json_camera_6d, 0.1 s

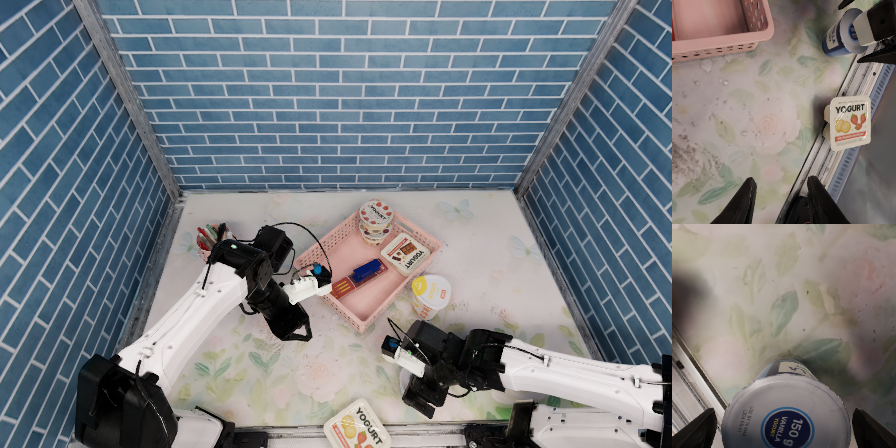R 175 337 775, -23 51 82, 48 -68 56, 92. L -69 213 730, 45 66 60, 48 39 -79, 39. Camera 874, 1 -64 -77
{"right": {"position": [0.175, 0.337, 0.775], "rotation": [-0.844, -0.528, 0.089, 0.482, -0.675, 0.559], "gripper": 0.092}, "left": {"position": [-0.069, 0.213, 0.730], "rotation": [0.754, -0.643, 0.134, 0.476, 0.393, -0.787], "gripper": 0.039}}

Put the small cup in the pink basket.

{"right": {"position": [0.175, 0.337, 0.775], "rotation": [-0.843, -0.531, 0.090, 0.485, -0.676, 0.555], "gripper": 0.092}, "left": {"position": [-0.074, 0.226, 0.712], "rotation": [0.763, -0.629, 0.151, 0.449, 0.346, -0.824], "gripper": 0.039}}
